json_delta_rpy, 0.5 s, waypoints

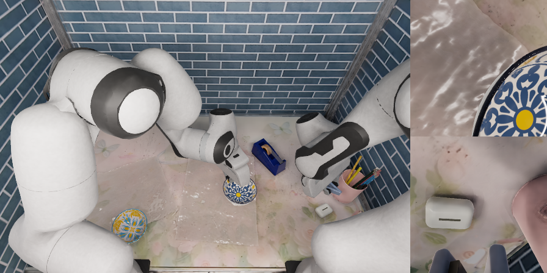R 269 -392 126, -39 -45 -80, 61 -78 14, 30. L 326 -48 87, -26 -15 -95, -79 -53 30, 3. Camera -142 41 863, 65 0 -76, 1 -100 0

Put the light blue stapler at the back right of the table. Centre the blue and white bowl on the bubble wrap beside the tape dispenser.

{"right": {"position": {"x": 74.5, "y": 6.9, "z": -10.7}, "rotation": {"roll": 2.4, "pitch": 1.9, "yaw": 9.1}, "grip": 0.30}, "left": {"position": {"x": 29.1, "y": 63.3, "z": -12.9}, "rotation": {"roll": 0.2, "pitch": -0.1, "yaw": -0.3}, "grip": 0.00}}
